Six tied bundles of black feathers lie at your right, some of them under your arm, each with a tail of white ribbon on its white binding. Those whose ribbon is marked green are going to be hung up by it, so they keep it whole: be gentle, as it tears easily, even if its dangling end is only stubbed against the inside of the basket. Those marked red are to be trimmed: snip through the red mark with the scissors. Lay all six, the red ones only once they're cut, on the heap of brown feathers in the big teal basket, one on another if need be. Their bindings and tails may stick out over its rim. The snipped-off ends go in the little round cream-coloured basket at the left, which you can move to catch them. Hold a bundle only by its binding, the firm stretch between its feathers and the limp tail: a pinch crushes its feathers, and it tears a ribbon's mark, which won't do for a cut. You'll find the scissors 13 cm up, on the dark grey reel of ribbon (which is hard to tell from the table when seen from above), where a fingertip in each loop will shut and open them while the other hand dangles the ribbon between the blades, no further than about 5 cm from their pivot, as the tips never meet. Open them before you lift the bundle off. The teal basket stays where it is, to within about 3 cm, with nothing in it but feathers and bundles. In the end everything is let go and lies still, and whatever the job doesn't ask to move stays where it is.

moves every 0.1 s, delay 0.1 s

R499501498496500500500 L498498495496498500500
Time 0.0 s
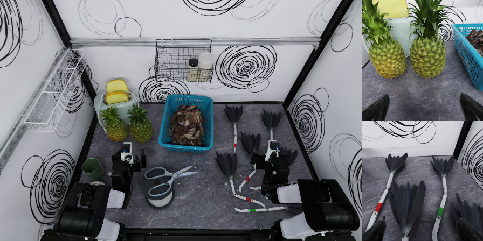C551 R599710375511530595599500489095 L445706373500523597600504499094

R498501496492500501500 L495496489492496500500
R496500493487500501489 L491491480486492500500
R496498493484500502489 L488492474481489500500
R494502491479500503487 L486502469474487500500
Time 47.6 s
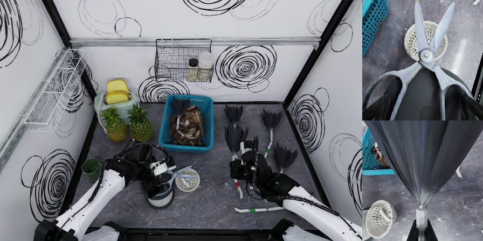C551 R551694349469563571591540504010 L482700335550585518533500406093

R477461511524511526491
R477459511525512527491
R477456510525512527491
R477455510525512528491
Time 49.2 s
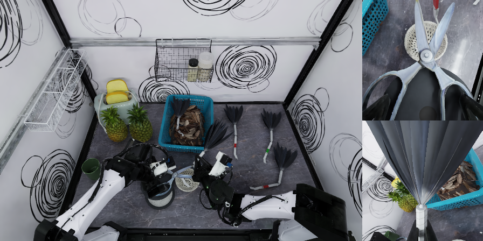C551 R516681351468502595565573520010 L482700335550585518534500406093

R488488497502502505491
R492488497502501505491
R492489497502501504491
R491490497502501504491
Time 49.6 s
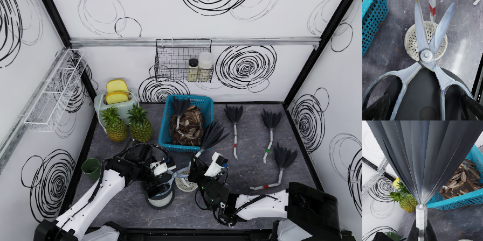C551 R513680350469502595565573520010 L482700335550585518534500406093

R489489496502501504491
R488490496502501504491
R491489497502501504491
R494489498502501504491
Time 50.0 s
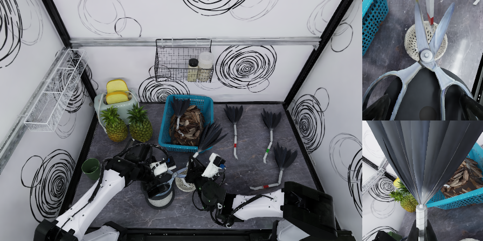C551 R510680350469501595565574520010 L482700335550585518534500406093

R497489498501501504491
R497490497501500503491
R497490497501500503491
R497490497501500503491
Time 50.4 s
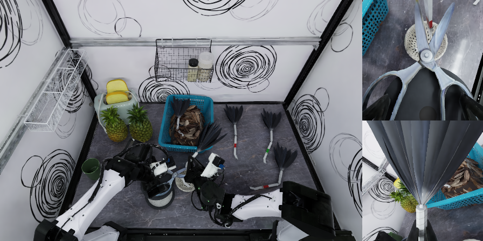C551 R510680350470501595564574520010 L482700335550585518534500406093

R498491498501500503491
R499493499
R501496500
R501496500
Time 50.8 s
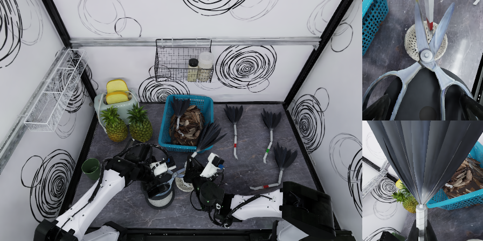C551 R509679349470500595563575520010 L482700335550585518534500406093

R500497499
R500497499
R500497499
R501498500
R501498500
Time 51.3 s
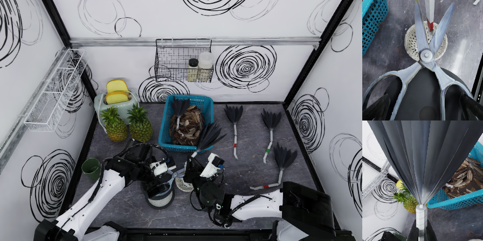C551 R509678349470499595563575521010 L482700335550585518534500406093

R501498500
hold
hold
hold
hold
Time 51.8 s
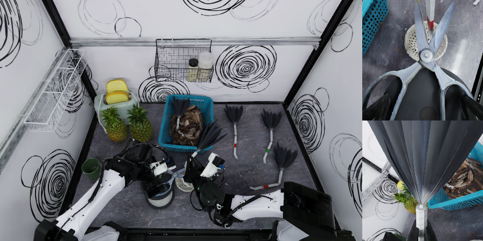C551 R509678349470499595562575521010 L482700335550585518534500406093

hold
L500500500500500500460
L500500500500500500460
L500500500500500500460
L502499502501500499465
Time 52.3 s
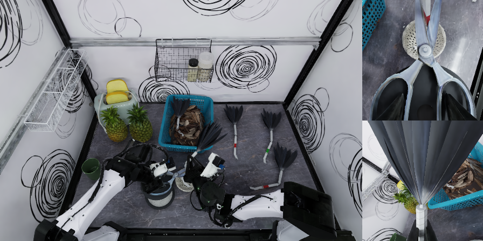C551 R509677349470499595562575521010 L481700334549586516533499406044

L502498503501500499475
L501498504501499499485
L501498504501499499486
L501498504501499499486
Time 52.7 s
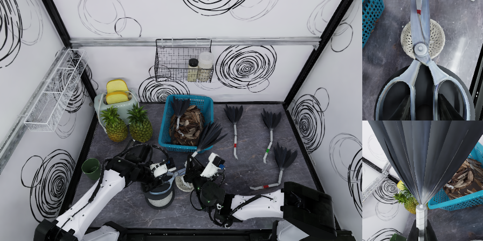C551 R509677349470499595562576521010 L482700334549586516532499405034

L501498504501499499540
L501498504501499499540
L502498504501499499540
L500499504502499500521
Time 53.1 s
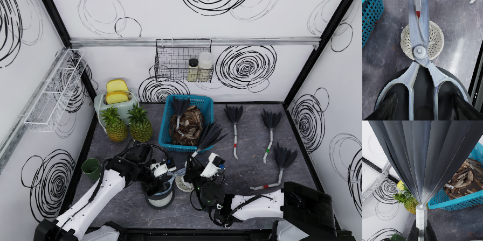C551 R509677349470499595562576521010 L482700334551585516533499405080

L499500501501500501513
L498501499
L498501499
L498501499
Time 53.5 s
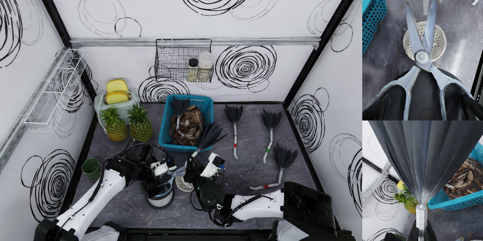C551 R509677349470499595562576521010 L482700335550585517533500406093

hold
L499500499500500501460
L500500499500500500460
L500499500501500500460
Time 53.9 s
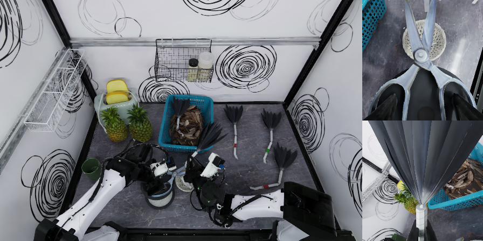C551 R509677349470499595562576521010 L482700334550585516533499406054

L500499501501500500466
L500499502501500500476
L500499502501500500487
L500499502501500500487
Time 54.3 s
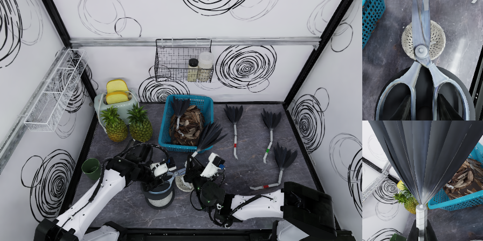C551 R509677349470499595562576521010 L482700334550585516533499406033

L500499502501500500487
L500499502501500500540
L500499502501500500540
L501499501501500500540
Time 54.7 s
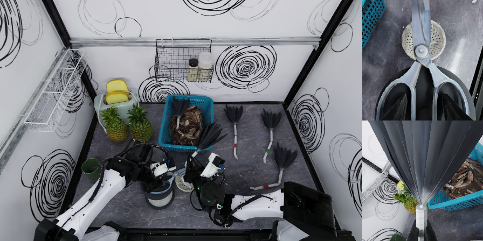C551 R509677349470499595562575521010 L482700335549585517533499406071

L501499500500501500522
L500500498499500500515
L499502494
L499502494497501500500
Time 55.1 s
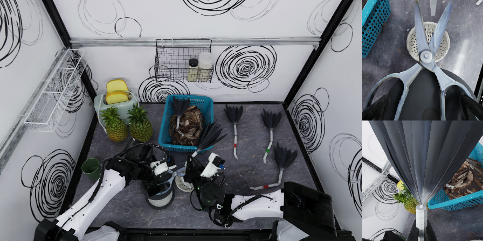C551 R509677349470499595562575521010 L482700336550585520534502406093

L499502494
L499502494
L500501494
L501501495
L500501495
L500501496
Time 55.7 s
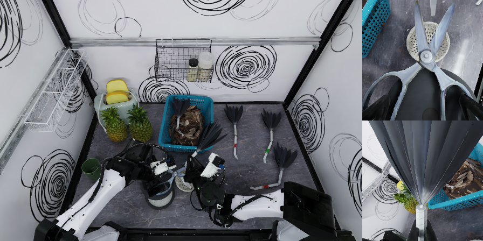C551 R509678349470499595562575521010 L482700336550585519534502406093

L500501496
L500501497
L500501498
hold
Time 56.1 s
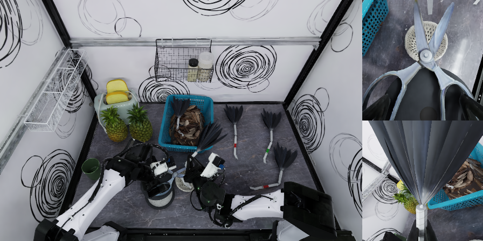C551 R509678349470499595562575521010 L482700335550585518533501406093

hold
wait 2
R501496505499500499491
R503492510497500497491
R504485521493498494491
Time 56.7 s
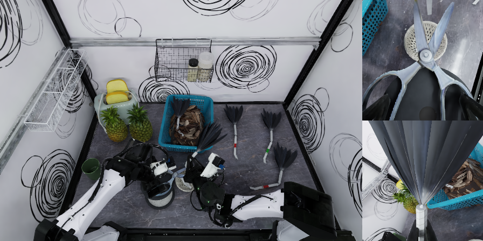C551 R510679350470501595565573520010 L482700335550585518533500406093

R503477531489497493491
R499480538486496491491
R494494539483494488491
R493512538480493484491
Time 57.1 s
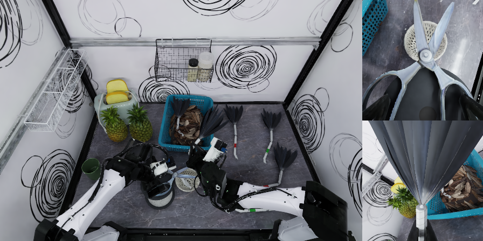C551 R513669362471511595569571513010 L482700335550585518533500406093

R493522537478493482491
R495530536477493482491
R497534535477493482491
R501537532478493483491
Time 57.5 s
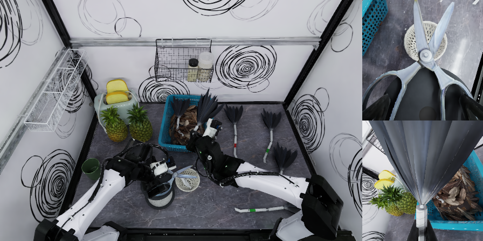C551 R513672375471531591578562504010 L482700335550585518533500406093

R503537531479493484491
R504536529480493484491
R504534529480493484491
R504532529481493485491
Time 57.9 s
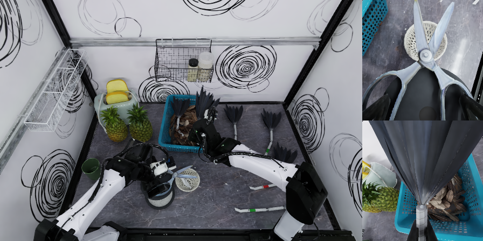C551 R516681386474553581587549495010 L482700335550585518533500406093

R506532530481494485491
R507533529481494484491
R508534529481494484491
R509535527481494484491
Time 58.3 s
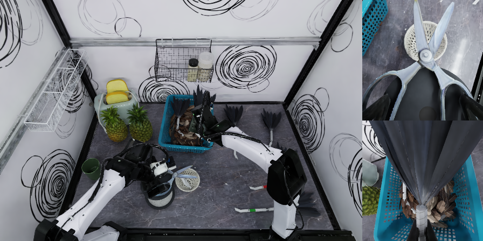C551 R518690399481571568594534491010 L482700335550585518533500406093

R511537526481494484491
R511540523482495485491
R511541519484496487491
R509535509487497490491
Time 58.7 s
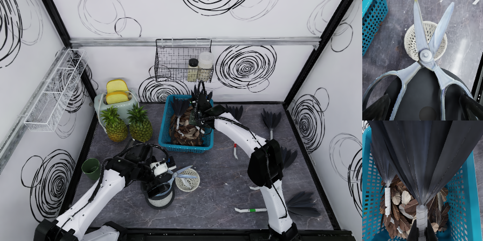C551 R521697409487581557597522490010 L482700335550585518533500406093

R507531505490498493491
R504526504494498495491
R502522507497499498491
R501521509
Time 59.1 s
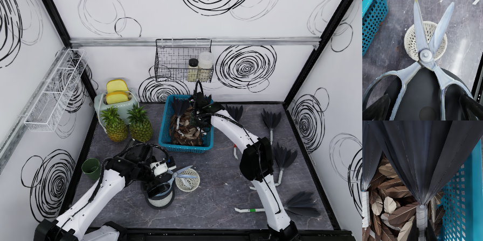C551 R523706411492587549599514491010 L482700335550585518533500406093

R501520510
R500517510
R498515510499500500491
R498515509
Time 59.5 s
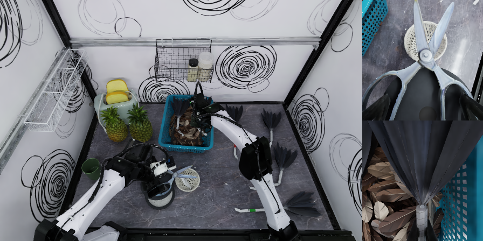C551 R524709412492588548599513491010 L482700335550585518533500406093

R498515510
R500516508
R499514508
R499511508500500500519
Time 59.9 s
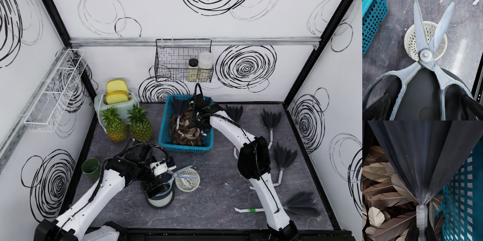C551 R524712413493588547599513491010 L482700335550585518533500406093

R498509508501500500519
R498507508501501501515
R498506507
R498506507
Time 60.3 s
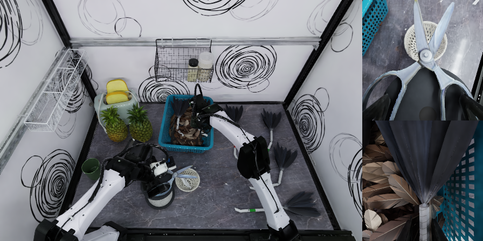C551 R524712413493588547599513491027 L482700335550585518533500406093

R498506507
R498506506
R499504504
R500501502
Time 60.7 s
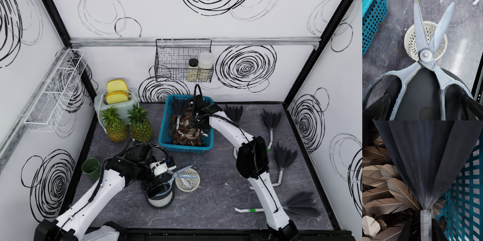C551 R523714415493588547599513491027 L482700335550585518533500406093

hold
R500498500
hold
hold
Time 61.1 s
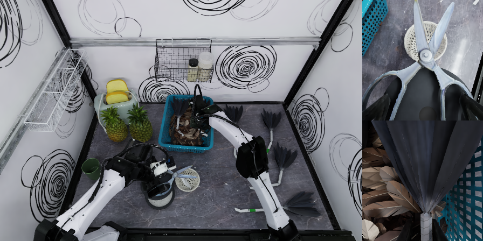C551 R523714415492588547599513491027 L482700335550585518533500406093

hold
R500492499501500500500
R500486499502500501500
R501468498506501503500
R503450498509501505500
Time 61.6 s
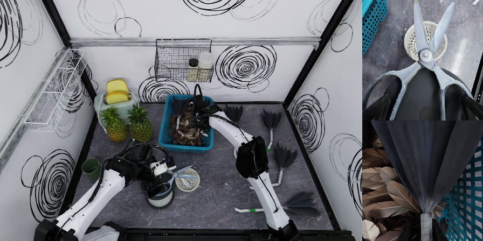C551 R523714415492588548599514491027 L482700335550585518533500406093

R512444490508502504500
R520441485507503503500
R529455479503504501500
R535472475499504499500
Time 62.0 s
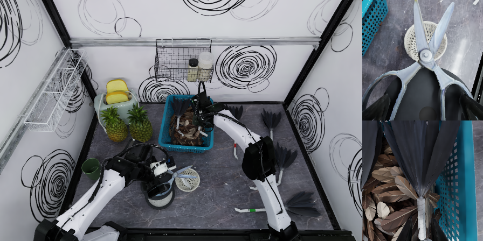C551 R528702411491585551598517489027 L482700335550585518533500406093

R537486472496504497500
R537492471495504496500
R536492469495503497500
R536490468495503497500
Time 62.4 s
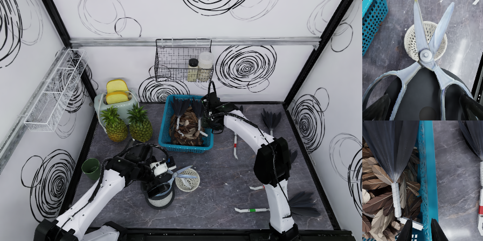C551 R539702403497589546598512484027 L482700335550585518533500406093

R537489467497503498500
R536490468498503499500
R535494467499503499500
R533494470500502499500
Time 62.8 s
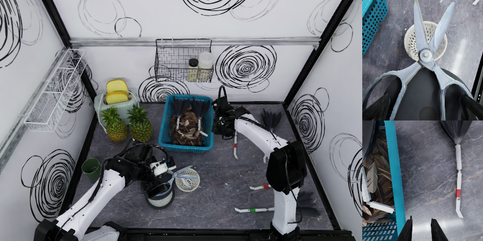C551 R550702394501591541597509479027 L482700335550585518533500406093

R532496472501502500500
R531496473501502500500
R532497473501502500500
R531498473501501499500
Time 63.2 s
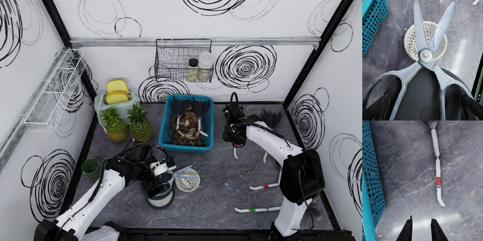C551 R562704384504592539596507472027 L482700335550585518533500406093

R532499472500501499505
R531500472500500499505
R532500472500500499500
R531501471500500499500
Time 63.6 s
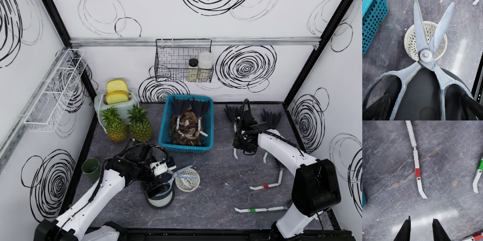C551 R573706375506593537594506468031 L482700335550585518533500406093

R531502471500500499500
R531503471500500498500
R531504471499500498500
R531504471499500498500
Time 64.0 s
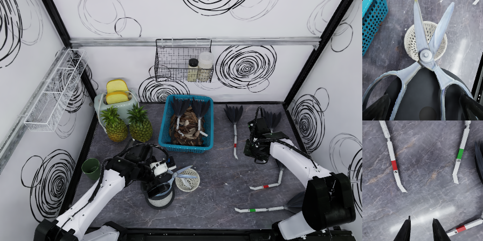C551 R583708367509593535593505464031 L482700335550585518533500406093

R531504470499499498505
R531505469499499498505
R530505469498499499500
R530506470498499499500
